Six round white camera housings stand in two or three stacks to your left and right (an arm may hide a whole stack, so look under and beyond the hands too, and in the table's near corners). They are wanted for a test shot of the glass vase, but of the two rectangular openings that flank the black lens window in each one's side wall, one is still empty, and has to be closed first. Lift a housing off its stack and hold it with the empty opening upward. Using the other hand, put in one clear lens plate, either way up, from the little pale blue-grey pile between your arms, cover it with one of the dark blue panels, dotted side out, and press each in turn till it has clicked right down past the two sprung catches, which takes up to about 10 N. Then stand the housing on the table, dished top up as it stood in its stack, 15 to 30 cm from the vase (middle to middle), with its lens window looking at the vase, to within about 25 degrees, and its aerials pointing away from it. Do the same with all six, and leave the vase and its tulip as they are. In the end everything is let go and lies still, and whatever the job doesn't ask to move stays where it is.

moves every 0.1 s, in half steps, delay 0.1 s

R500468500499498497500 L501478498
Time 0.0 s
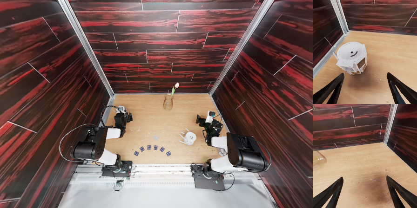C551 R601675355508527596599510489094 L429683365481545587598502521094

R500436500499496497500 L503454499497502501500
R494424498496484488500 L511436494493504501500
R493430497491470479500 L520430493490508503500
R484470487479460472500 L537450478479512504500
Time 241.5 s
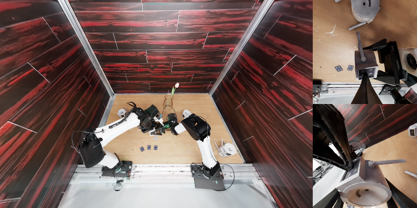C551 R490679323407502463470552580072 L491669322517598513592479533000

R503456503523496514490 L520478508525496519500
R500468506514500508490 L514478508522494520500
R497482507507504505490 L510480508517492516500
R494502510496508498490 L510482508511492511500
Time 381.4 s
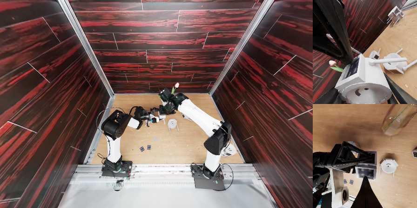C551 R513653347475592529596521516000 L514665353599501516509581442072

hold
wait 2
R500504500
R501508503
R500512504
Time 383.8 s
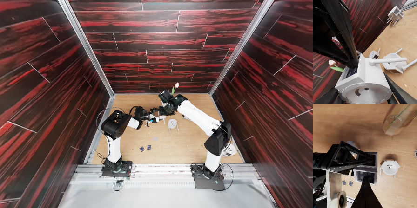C551 R513656347474592529596522516000 L514665353599502516508580441072

R502516501 L499494502
R503514499 L499492502
R503512499 L502490501505502498490
R503512497 L503490499505502498490
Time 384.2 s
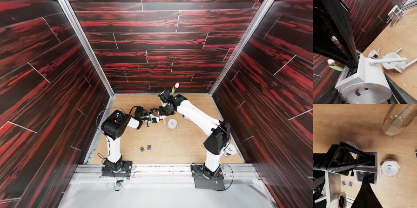C551 R513656348475592528596521516000 L514666353599502517508580440072

R503510497 L500490500505502498490
R500528500 L500490500505502498490
R499546502493498497500 L502490501505502498490
R495562502490498498500 L503490499505502498490
R495576502488498497500 L503490499505502498490
R498570499487498495500 L503486497506502496490
R495574496486498497500 L504476495509504495490
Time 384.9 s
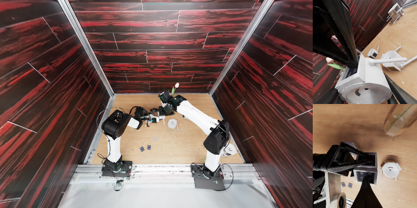C551 R512659349474592529596522517000 L513668354598505519508578438072

R494578493484498496500 L505470493511504494490
R492584493484496496500 L506470492511504494490
R494580489483496495500 L506470492511504494490
R493584486481496494500 L506470492511506494490
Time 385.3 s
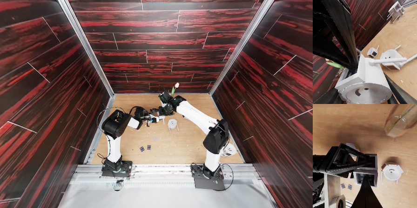C551 R512660350472591529596523518000 L513669355598505520508578438072

R492588484479496494500 L506468490511506494490
R490594483479496494500 L509468489511506494490
R489598480479496494500 L510466487514508493490
R489602480478496495500 L510464487514508493490
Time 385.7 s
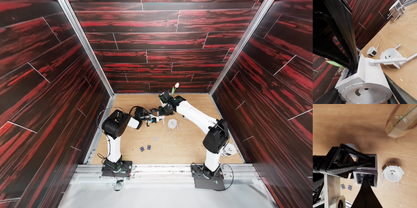C551 R511661351471591529595524518000 L513670355598506521508577436072

R491600479477496493500 L511460485516508492490
R492596477477496493500 L511456483517510490490
R493592475477496493500 L513452484520510489490
R493592475477496493500 L514452482520510489490
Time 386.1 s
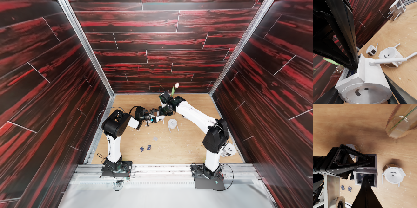C551 R511662352471591529595525518000 L512671356597508521508576435072

R493592475477496493500 L514450482520510489490
R493590475477496493500 L514450482520510489490
R494590474477496493500 L514450482520512489490
R494590474477496493500 L514450482520512489490
R494590474477496493500 L515450480520512489490
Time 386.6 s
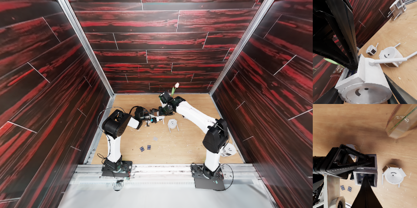C551 R511662352471591529595525518000 L512672356597508522508576435072

R494588474477496493500 L515448480520512489490
R494588474477496493500 L515448480520512489490
R497564475480498492500 L515448480522512489490
R502540475484500491500 L515448480520512489490
R506518474489500491500 L515448480520512489490
R510498476492502493500 L515450480520512489490
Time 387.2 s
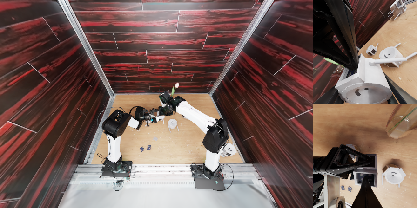C551 R511661352471591529595525518000 L512670356597506522509577437072

R511480479495504491500 L512456481516510492490
R512466481499504493500 L508466486511508494490
R512460481503506488500 L503478493506506496490
R514460482502508484500 L500494496
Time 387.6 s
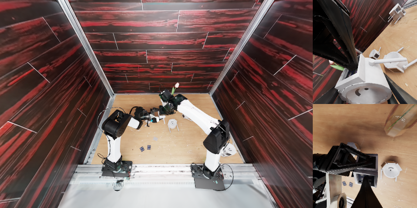C551 R512655349472592528596523518000 L514664354599499517510582443072

R515460478502510479500 L498510499
R517460479502510479500 L496528505491496507490
R516478487502510484500 L493546512483492510490
R516490493503508488500 L491558518478488512490
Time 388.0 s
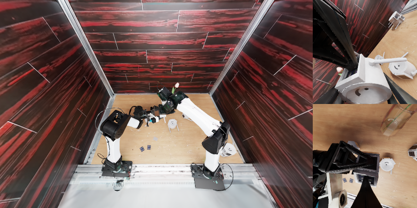C551 R513649346480594529597516516000 L515657351599494511511586450072

R513494499503506493500 L489560521476486512490
R508492501502506494500 L489560521476486512490
R506490500503506497500 L491558518476488512490
R504486500504504500500 L492554514478490511490
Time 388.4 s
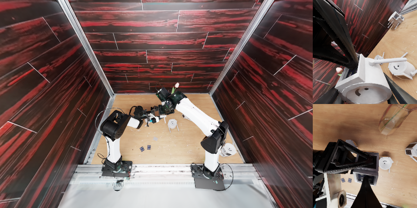C551 R514650346483594529598513515000 L515658351599495512510585449072

R504484500 L494550510481492510490
R503484499 L494542508484496508490
R500482500 L496534505487498505490
R497484501505500504500 L497520503492500503490
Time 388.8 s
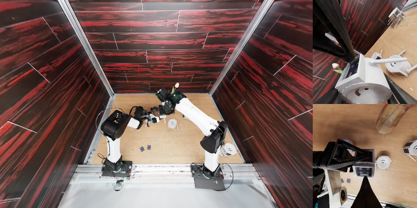C551 R515650345486595529599511513000 L515663353599500516509582443072

R497484501 L498508499
R497484501
R497484501 L499496497
R497486501 L499496497
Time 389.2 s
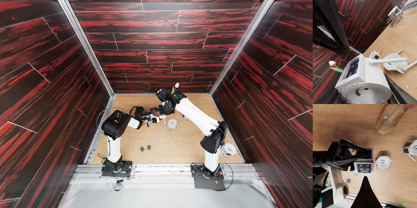C551 R515649345485595529598511513000 L515665353599501516509581442072

R497490501 L499496497
R497496501
hold
L501496498
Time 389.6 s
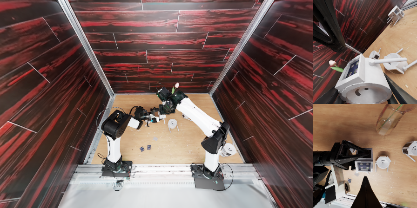C551 R515648345484594530598512513000 L514665353599501516509581442072

L501496498
L501496498
L501496498
L501496498
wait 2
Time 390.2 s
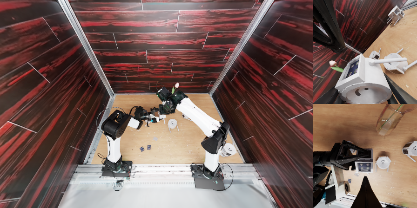C551 R515648345484594531598512513000 L514664353599501516509581442072

hold
R524502488499494497540
R549504475497490497540
R574504461494484493540 L498506499495498513490
R583500461495482496540 L496514500491494527490
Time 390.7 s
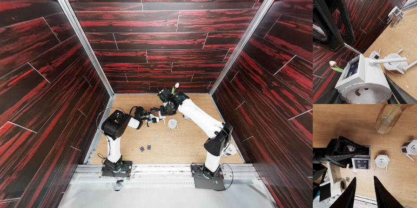C551 R520649341485595529598510516047 L515665353599501516508581441072

R563502474496484498540 L496512500490494529490
R557510471493480497528 L496508500493492534490
R559514468492478494512 L497518503489492537490
R556518469492480494500 L498518504490492535490
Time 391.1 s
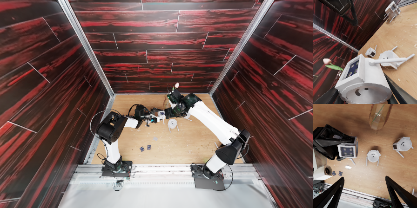C551 R532648337485595528597508523094 L513667353597517519499577436072

R565514464492480494500 L498516504491492537490
R569510459491478496500 L498516499490492541490
R561512462491480496500 L498512499491494537490
R565514457490478494500 L494510498491494537490
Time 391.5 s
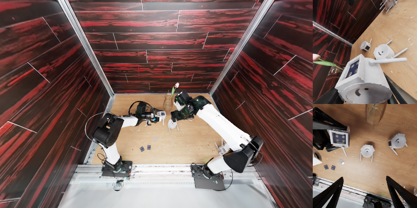C551 R543647333486596526595506529094 L513670354591534521489572431072

R566516454488476493500 L493514495490494541490
R559520457487478495500 L494510493489496537490
R564518455487478495500 L494506493491496537490
R565518451485476494500 L490506492490496539490
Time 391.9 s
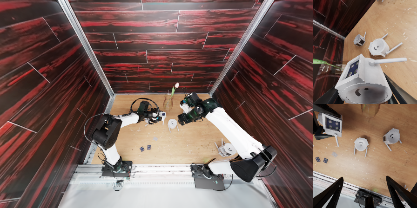C551 R553648328487596524593504537094 L512674354583551521479564426072

R560518453485478494500 L492502493492496536490
R562518450484476496500 L492502493491496537490
R564520448484474496500 L489510491488496540490
R556520452484478496500 L490510492489496537490
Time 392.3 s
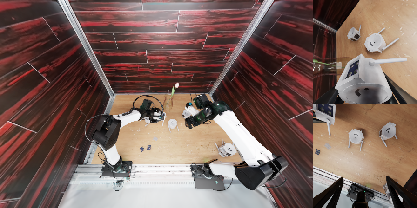C551 R564648323489597522590501543094 L511674354573565521472556422072

R558520448484476496500 L489520489486496540490
R561520447484474498500 L486534486482496544490
R555520451486476498500 L486534486482496540490
R556518447486474498500 L485530485483496541490
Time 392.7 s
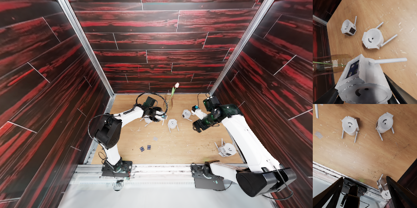C551 R576649318492598519587498549094 L512676354560577520466547418072

R557518445486472498500 L483528484483496543490
R551518450485476500500 L486524488484496539490
R552520448487474499500 L485524485482494540490
R554522447487472499500 L480528481480492544490
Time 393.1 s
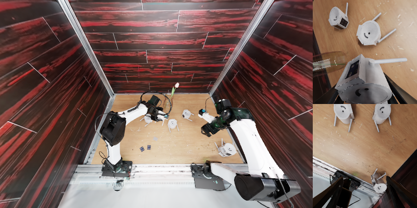C551 R586650313494598517583495556094 L511679355546587517461537415072

R548520452489474500500 L482524482482494540490
R548520452489472500500 L480524479480494544490
R553522450489470500500 L477524478477492545490
R546522452489474500500 L476520479479494541490
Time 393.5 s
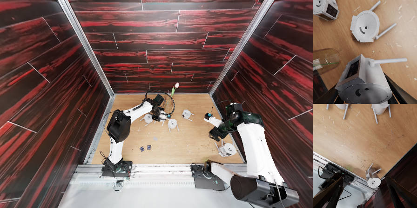C551 R598651307498599516579491561094 L511681355530594512459525412072

R548522452487472499500 L474522474478492543490
R550522451486470498500 L471524471477492547490
R546522456485474500500 L475520472480494544490
R549526453481474503500 L473532470480496539490
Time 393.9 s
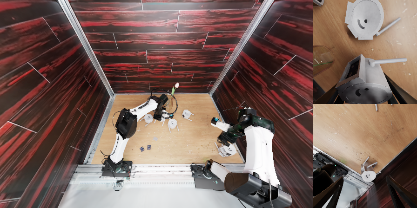C551 R608652301502599515573488567094 L512684357515598508460514409072

R552530452477472508500 L468542467481496536490
R546532456477476510500 L469540470483496530490
R543532459479474509500 L474542474486498523490
R539530464484474508500 L481536477491500518490
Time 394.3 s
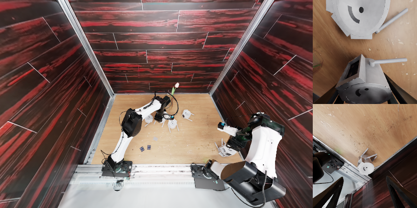C551 R618655296502600508567493574094 L509690355504600503462504408072

R538528466486478507500 L484532481493502512490
R531530472488480508500 L487532479493502512490
R522532477488480508500 L485532479491502511490
R515532478489484511500 L489526480492502510490
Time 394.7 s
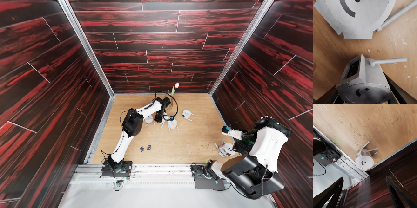C551 R625657292504600505561494579094 L509693355503600503462504407072

R510532480489488511500 L487524479492504510490
R503528482491490511500 L486522477491504511490
R498528484491492511500 L486520477491504511490
R495532485490494513500 L487518479491504511490
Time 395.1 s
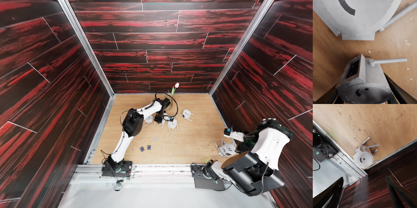C551 R628659291505600504558494582094 L509694355503600504462505407072

R493534486492496514500 L486520477491504511490
R495536485492496514500 L486522477491504511490
R493532486493496512500 L486520477491504511490
R492526488493496512500 L486518477491504511490
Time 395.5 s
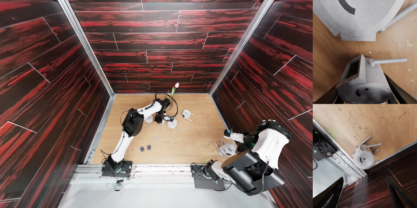C551 R629662290505600503556495583094 L509695355503600504462505407072

R487522488493498512500 L486516477491504511490
R487520488492498514500 L484516476491504511490
R486520488492500514500 L484516476490504513490
R486520488492500514500 L484514476490504513490
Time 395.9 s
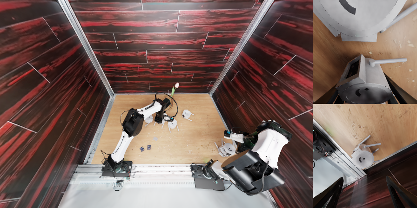C551 R630662290505600503555495583094 L509696355503600504462505407072

R485516489493500512500 L485512479491504511490
R486510492495500511500 L489504485493502508490
R490504494497500507500 L492496493
R491502496 L496494498
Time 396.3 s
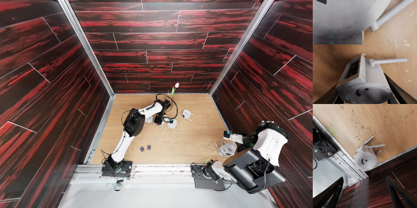C551 R629664289501600500555500583094 L507698352498600499462499408072

R494500500 L501494503
R496500500 L505494504
L505498504
hold
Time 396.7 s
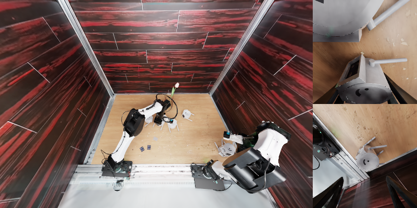C551 R628664288500600499555501583094 L508697352498600499462499408072

hold
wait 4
L501506503
L501512503
L502514501
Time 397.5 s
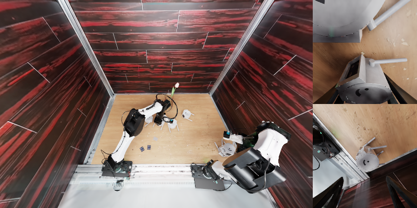C551 R628664289499600499555501583094 L508697352498600499461499408072

L500514500
L499510497500500500523
L497510497500500500523
L496510494497500501520
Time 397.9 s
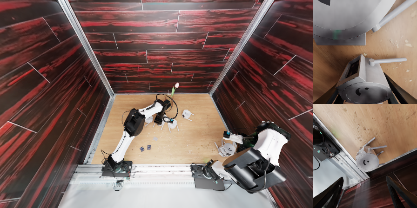C551 R628664289499600499555501583094 L508698353499600501461500408093

L494510493
L494508493
L494508493
L496470494
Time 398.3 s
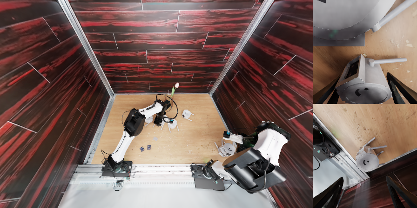C551 R628664289499600499555501583094 L508699352498600500461499408093

L499432497
L500410496500490500500
L502398496503478499500
L491416479500464500500
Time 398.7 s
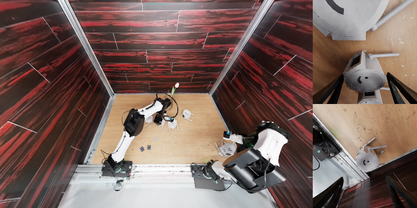C551 R628664289499600499555501583094 L509691353499600500463500407093

L487426469500452500500
L485434457500446500460
L485438453503442499460
L486450449503440497478
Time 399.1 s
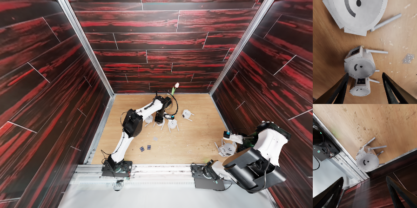C551 R628664289499600499555501583094 L507685348497600498484498401054

L487458452503438497500
L491466458507438494500
L496470462509438493500
L496474462509438493500
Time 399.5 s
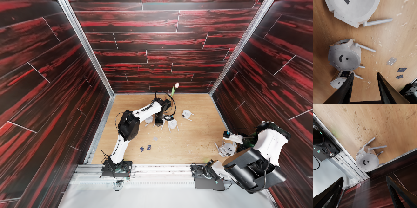C551 R628664289499600499555501583094 L503684339495600496511496401052

L499474465510438491500
L499476465510438491500
L499480465510436491500
L501482466510436491500
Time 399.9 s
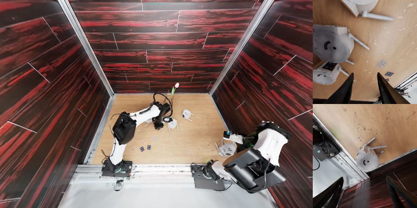C551 R628664289499600499555501583094 L501685331495600496537498407052

L501486466510438491500
L502488468509438493500
L502492468509438493500
L501496470510436491500
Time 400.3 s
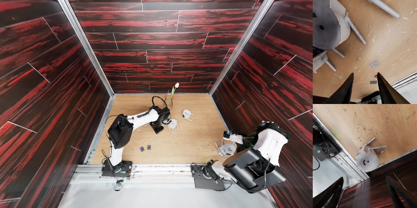C551 R628664289499600499555501583094 L500687324495600496561500421052

L499500470510436491500
L502502475510436491500
L506504481510438491500
L509498493510452491500
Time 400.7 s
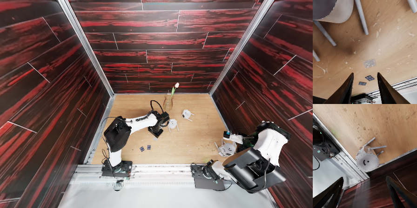C551 R628664289499600499555501583094 L498691318495600496580502440052

L510500497510456491500
L513500501510460491500
L509502499507462492500
L508496501507470492500
